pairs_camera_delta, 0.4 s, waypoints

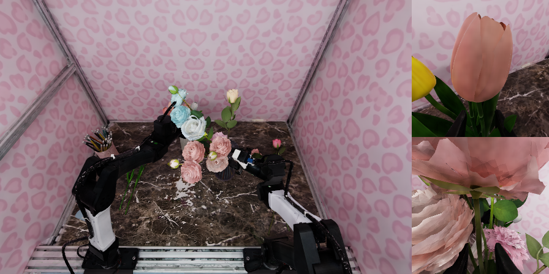R 68 58 731, -88 -42 22, 46 -88 15, 32. L -95 -78 919, 40 -52 75, 91 35 -24, 33. Camera 885, -1 -65 -76

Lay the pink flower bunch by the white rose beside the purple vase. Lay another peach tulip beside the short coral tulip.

R: position x=+0 y=-1 z=-4 rotation rx=+1.4 ry=-0.4 rz=+0.0 grip=-32 | L: position x=+2 y=-11 z=-1 rotation rx=+2.0 ry=+0.3 rz=-0.9 grip=-33
